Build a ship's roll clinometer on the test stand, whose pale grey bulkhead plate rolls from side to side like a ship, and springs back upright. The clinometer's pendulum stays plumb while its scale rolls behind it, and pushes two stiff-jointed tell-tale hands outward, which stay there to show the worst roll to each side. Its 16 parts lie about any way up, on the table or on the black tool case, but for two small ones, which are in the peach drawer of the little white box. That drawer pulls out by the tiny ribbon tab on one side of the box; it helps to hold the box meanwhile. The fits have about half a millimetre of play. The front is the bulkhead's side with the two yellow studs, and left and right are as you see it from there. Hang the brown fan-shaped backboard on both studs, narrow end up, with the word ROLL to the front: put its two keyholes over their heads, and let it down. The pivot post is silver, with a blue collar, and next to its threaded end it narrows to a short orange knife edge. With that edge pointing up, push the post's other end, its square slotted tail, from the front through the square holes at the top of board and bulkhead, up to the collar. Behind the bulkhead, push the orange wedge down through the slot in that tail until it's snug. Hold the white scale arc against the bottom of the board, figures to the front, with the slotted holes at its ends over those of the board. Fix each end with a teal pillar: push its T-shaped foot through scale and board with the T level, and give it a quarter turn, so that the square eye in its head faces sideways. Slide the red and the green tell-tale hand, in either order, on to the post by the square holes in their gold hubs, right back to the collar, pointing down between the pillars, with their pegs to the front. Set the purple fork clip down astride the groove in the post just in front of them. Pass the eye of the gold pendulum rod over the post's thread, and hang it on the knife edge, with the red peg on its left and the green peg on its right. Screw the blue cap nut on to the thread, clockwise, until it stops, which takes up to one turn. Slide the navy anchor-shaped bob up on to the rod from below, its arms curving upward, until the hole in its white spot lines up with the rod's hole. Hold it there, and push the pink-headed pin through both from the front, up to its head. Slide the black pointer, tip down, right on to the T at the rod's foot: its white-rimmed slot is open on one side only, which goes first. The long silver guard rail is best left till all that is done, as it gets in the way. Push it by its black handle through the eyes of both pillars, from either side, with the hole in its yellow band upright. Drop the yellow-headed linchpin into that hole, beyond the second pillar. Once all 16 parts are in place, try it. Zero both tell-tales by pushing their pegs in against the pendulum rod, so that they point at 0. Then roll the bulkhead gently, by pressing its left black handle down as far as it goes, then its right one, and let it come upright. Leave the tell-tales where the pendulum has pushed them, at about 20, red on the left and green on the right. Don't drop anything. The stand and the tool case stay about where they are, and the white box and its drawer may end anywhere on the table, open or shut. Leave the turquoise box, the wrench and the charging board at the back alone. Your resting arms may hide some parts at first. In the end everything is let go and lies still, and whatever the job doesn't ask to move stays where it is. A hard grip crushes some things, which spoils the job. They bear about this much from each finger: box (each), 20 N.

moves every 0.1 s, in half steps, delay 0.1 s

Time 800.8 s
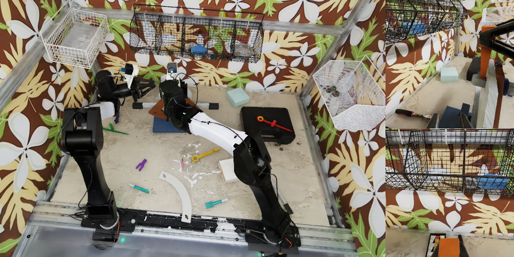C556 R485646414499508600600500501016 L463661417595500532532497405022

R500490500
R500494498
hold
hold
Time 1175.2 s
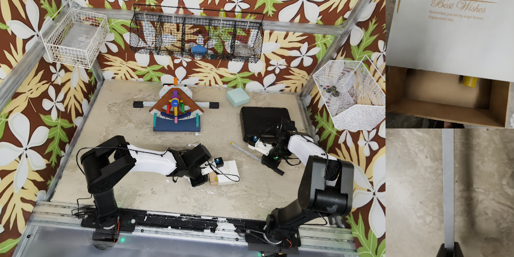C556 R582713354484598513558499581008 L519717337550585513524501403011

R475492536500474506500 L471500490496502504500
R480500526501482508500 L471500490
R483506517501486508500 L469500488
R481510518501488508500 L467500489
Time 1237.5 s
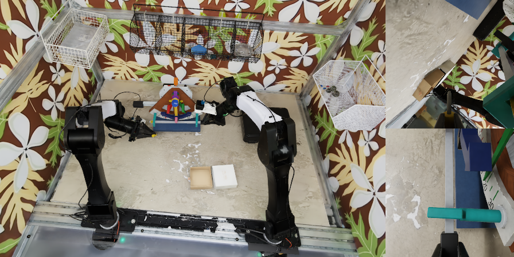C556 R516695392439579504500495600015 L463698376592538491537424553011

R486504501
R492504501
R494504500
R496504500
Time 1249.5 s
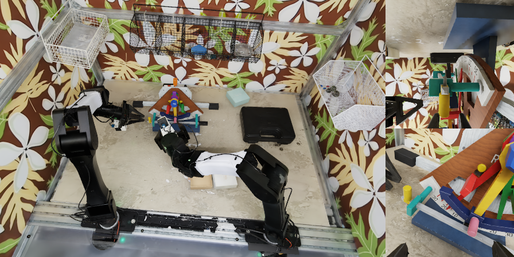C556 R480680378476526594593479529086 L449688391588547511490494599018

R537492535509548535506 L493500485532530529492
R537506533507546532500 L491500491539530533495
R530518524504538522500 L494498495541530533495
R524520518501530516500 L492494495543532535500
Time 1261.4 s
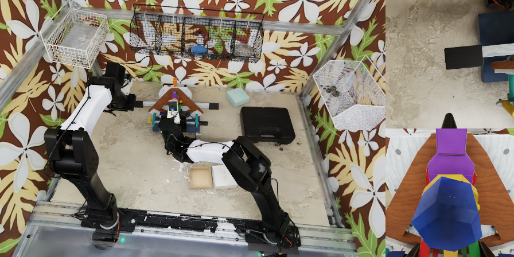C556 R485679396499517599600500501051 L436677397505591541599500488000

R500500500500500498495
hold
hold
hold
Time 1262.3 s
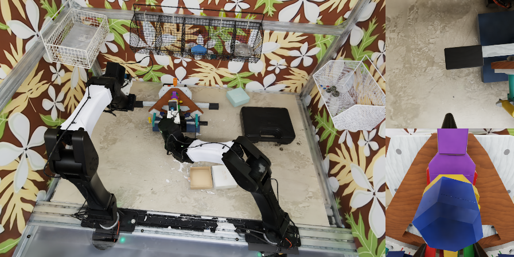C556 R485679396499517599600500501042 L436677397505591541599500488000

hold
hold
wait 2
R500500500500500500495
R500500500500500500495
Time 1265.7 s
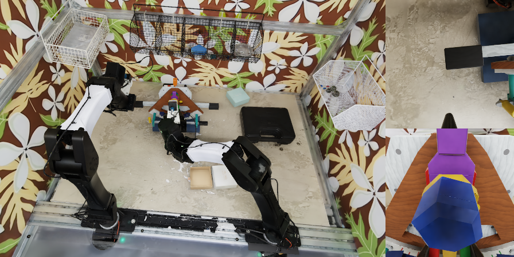C556 R485679396499517599600500501045 L436677397505591541599500488000

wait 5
R497500492
R497498486
R498496470
R503494460
R504484446498500502500
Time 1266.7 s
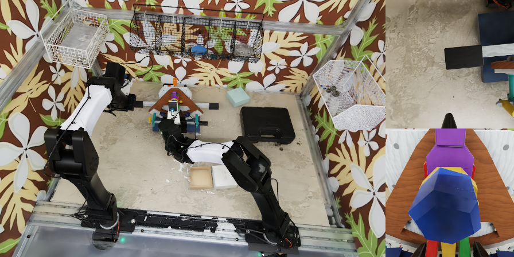C556 R485681394500518598600497501045 L436677397505591541599500488000

R507470437498500504500
R533466457488498505492
R557474479478496502492
R572488500464492497486
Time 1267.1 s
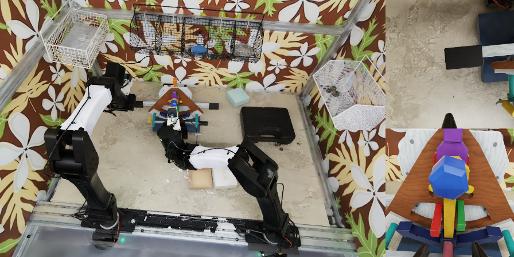C556 R487677386496522598600497504038 L436677397505591541599500488000

R586504517453488494490
R590520519447484490485
R583530513441480489490
R575528506439476489486
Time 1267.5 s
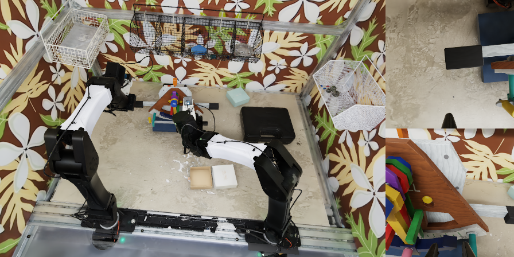C556 R503675392495542591600495508020 L436677397505591541599500488000

R569520504439474491490
R570512502441474491490
R572508498441474491494
R570508494443472491493
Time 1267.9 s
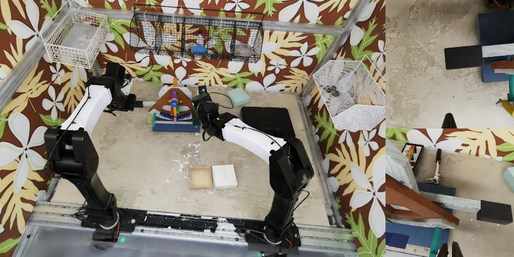C556 R517676397491565576598495517002 L436677397505591541599500488000

R561512489445474490500
R545526484451476490500
R533542481455478490500
R526550480457480489500
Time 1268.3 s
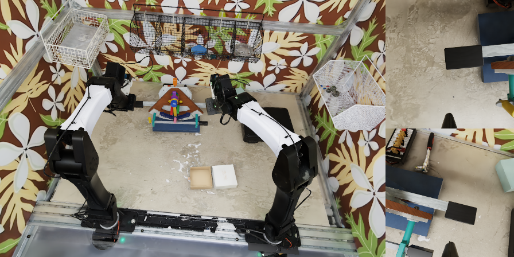C556 R527673399487577562597497525000 L436677397505591541599500488000

R525542484463484491500
R523528488469488494500
R519522488474490496500
R515520489478490496500
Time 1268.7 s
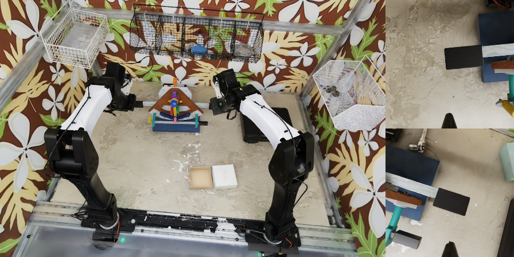C556 R532675399486585551595497530000 L436677397505591541599500488000

R513522491480492496500
R513522491480492496500
R515522493480492498500
R511520493482494497500
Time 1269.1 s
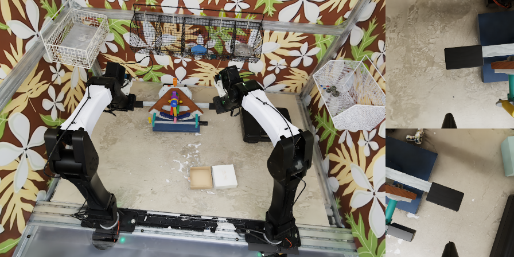C556 R534675399486588546594498533000 L436677397505591541599500488000

R507520491486496499500
R499520492488496499500
R497520492490496499500
R498518494490498499500
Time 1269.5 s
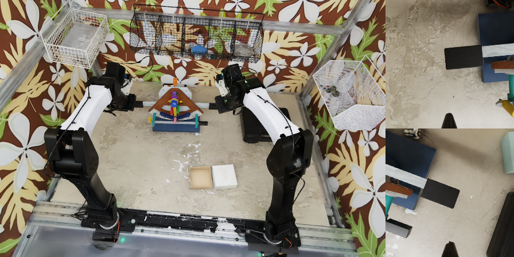C556 R535675398486589543594498534000 L436677397505591541599500488000

R498518496492498499500
R498516496492498501500
R500510496
hold
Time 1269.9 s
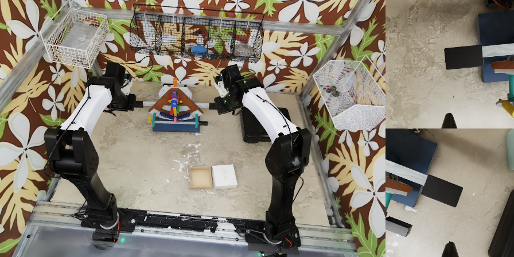C556 R535678398486591540594499535000 L436677397505591541599500488000

hold
hold
hold
hold
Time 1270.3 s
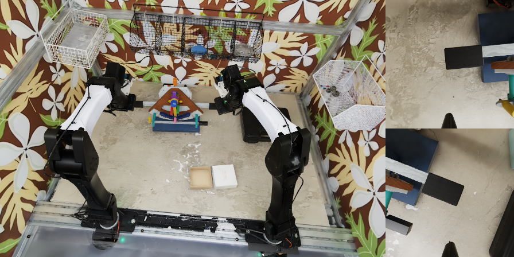C556 R535678398485591539594500535000 L436678397505591541599500488000

hold
L503500510
L505502518
L513504539
L521498559
L523496566
L521500563
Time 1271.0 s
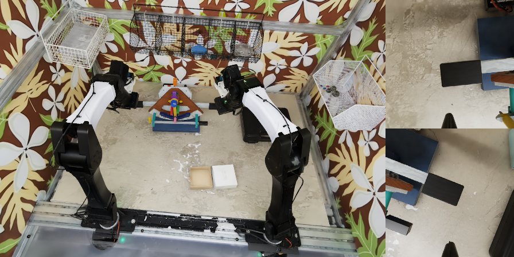C556 R535678398485591539594500535000 L438680404505591540599500487000

L514508543
L508512527
L503512514500496500500
L501510512
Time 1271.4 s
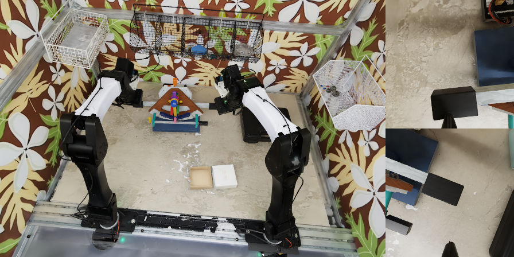C556 R535678398485591539594500535000 L440683409506592539599499487000

L501514510498498500500
L499516508494498502500
L500520506490498503500
L500522506488498503500
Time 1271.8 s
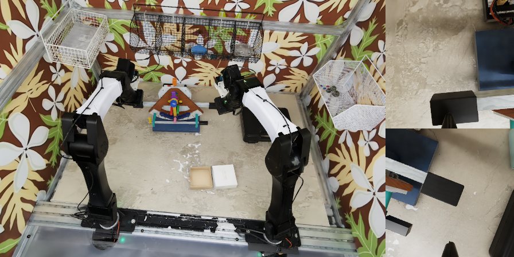C556 R535678398485591539594500535000 L440685410505592538599499488000

L502528500482500503500
L502532496478500504500
L504538494476500504500
L503542490472500504500
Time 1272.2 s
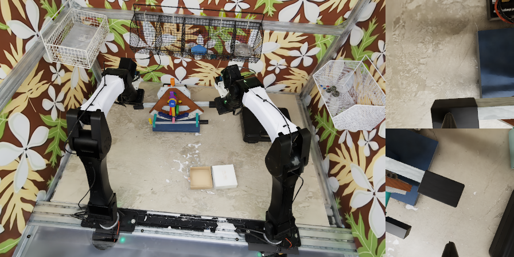C556 R535678398485591539594500535000 L440688412504595532599500488000

L505546488470500504500
L505550488470502504500
L507552483470502504500
L509554483472502504500
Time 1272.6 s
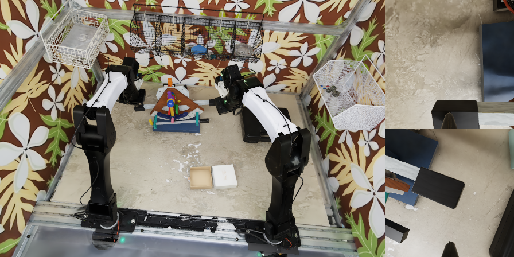C556 R535678398485591539594500535000 L441692412503597523599500488000

L511554483474502502500
L511556483478502502500
L513558483480502502500
L513558485482504501500
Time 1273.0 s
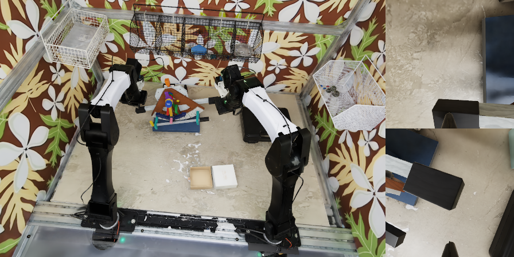C556 R535678398485591539594500535000 L441695412502598518599500487000

L513554485484504501500
L515554485484504501500
L515556485486504501500
L515556485486504501500
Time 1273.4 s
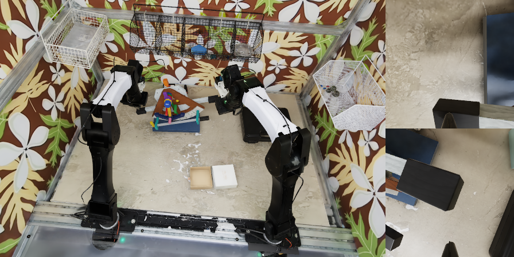C556 R535678398485591539594500535000 L442697412501599517599501487000

L517558485486504499500
L519558484486504499500
L519558484486504499500
L519556484486504499500
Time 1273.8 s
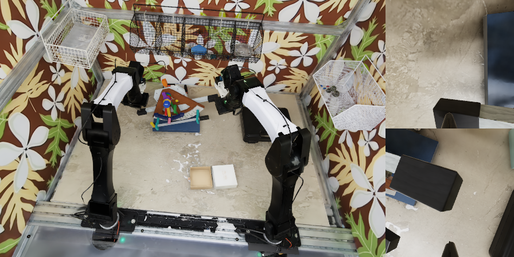C556 R535678398485591539594500535000 L442698412501599517599502486000

L517552485486504499500
L517550485486502497500
L517550485486502497500
L517550485486502497500
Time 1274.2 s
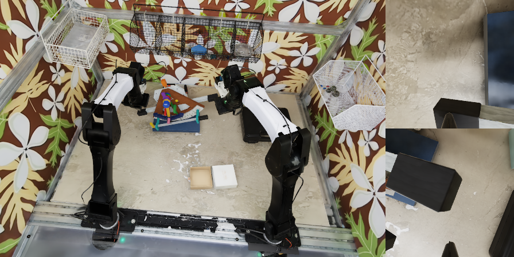C556 R535678398485591539594500535000 L442700412500599516599502486000

L515546485488502497500
L513540483488502497500
L513538483488502497500
L511534483488502497500
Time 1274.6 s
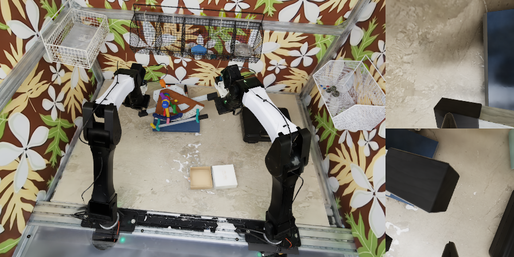C556 R535678398485591539594500535000 L443701412500599516599502486000

L511532483488502497500
L511532483488502497500
L511534483488502497500
L511534483488502497500
L511532483488502497500
L511532483488502497500
L511532483488502497500
L511532483488502497500
L511532483488502497500
L511534483488502497500
L513536483488502497500
L515540483488502497500
L517542485488504497500
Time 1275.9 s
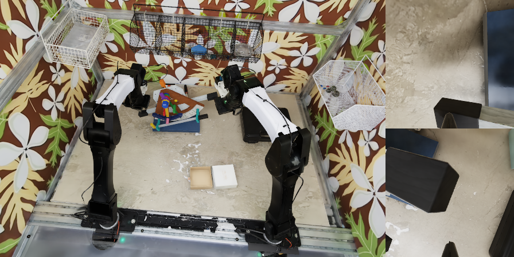C556 R535678398485591539594500535000 L443701412500599516599502485000

L517542485488504497500
L515542485488502497500
L515540485488502497500
L515540485488502497500
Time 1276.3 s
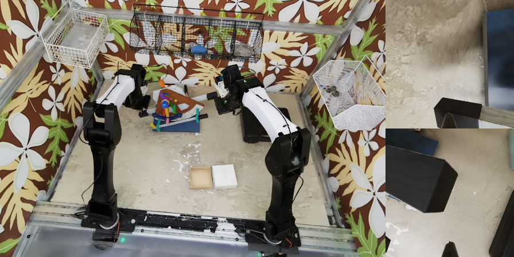C556 R535678398485591539594500535000 L443702412500599516599502485000

L515538485488502497500
L515538485488502497500
L515538485488502497500
L513538485488502497500
L513538485488502497500
L513538485488502497500
L515538485488502497500
L513538485488502497500
L513538485488502497500
L513536485488502497500
L513536485488502497500
L500500500500500500500
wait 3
L500500496498500500500
L498498494496498498500
L493492489492498499500
L489486485490496497500
L487480485492496497500
L487478483494496495500
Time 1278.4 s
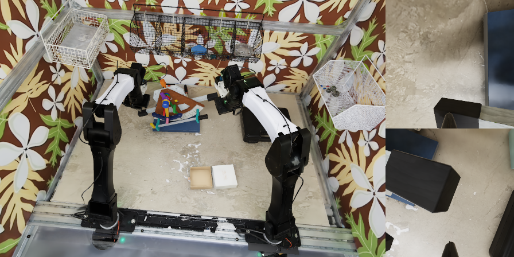C556 R535678398485591539593500535000 L442699412500599516599502486000

L489476483498496494500
L491468485504496494500
L491458485511496493500
L489452483518496495500
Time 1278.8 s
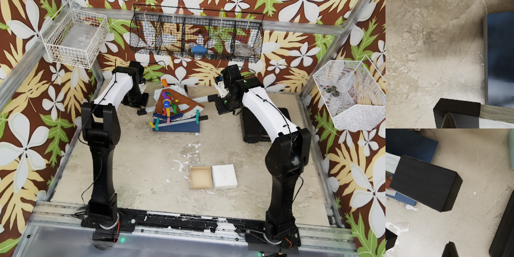C556 R535678398485591539593500535000 L442697412501598518599502487000

L491448487522498494500
L491446487522498494500
L493444491522498494500
L493444493522498494500
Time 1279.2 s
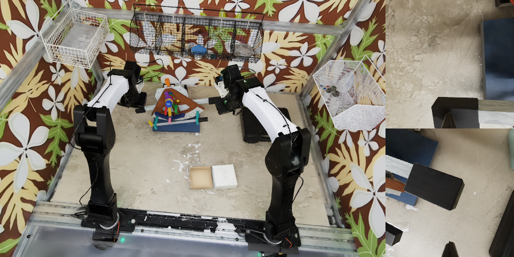C556 R535678398485591539593500535000 L441693411503596528599501487000

L494446495520498494500
L494448495518498495500
L496448494516498495500
L498446494516498495500
